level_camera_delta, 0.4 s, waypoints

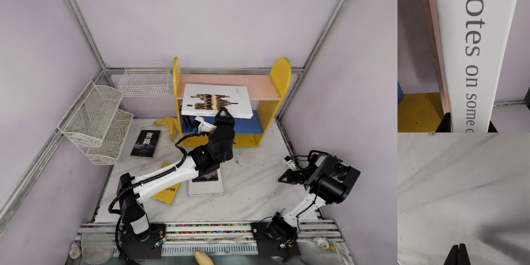R 451 862 361, -56 82 13, 83 56 6, 0. L 91 441 453, 5 -5 100, 3 -100 -5, 24. Camera 893, 0 78 63, 100 0 0

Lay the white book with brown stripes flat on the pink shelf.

R500500500500500500500 L493494501501497498476
